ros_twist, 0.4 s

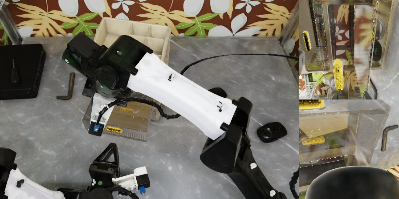R 281 117 226, 42 21 -88, 14 95 29, 62. L 168 103 123, 98 -17 -8, -7 2 -100, 24. Camera -125 4 779, 57 0 -82, 0 -100 0

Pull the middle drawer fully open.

right_twist: {linear: {x: 0.017, y: 0.002, z: -0.105}, angular: {x: -0.05, y: 0.02, z: 0.02}}
right_gripper: {position: 0.058}
left_twist: {linear: {x: 0.000, y: 0.000, z: -0.001}, angular: {x: 0.00, y: 0.00, z: 0.00}}
left_gripper: {position: 0.024}
